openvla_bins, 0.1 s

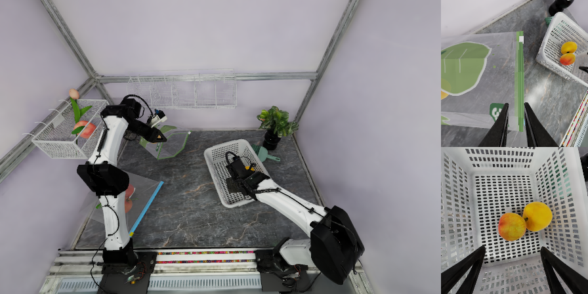R 97 163 754, 2 13 99, 97 -25 1, 90. L -286 -40 784, 54 34 77, 69 35 -63, 21. Camera 791, 0 -64 -77

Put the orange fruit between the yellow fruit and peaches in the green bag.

125 126 138 131 126 130 255 128 128 128 128 128 128 45
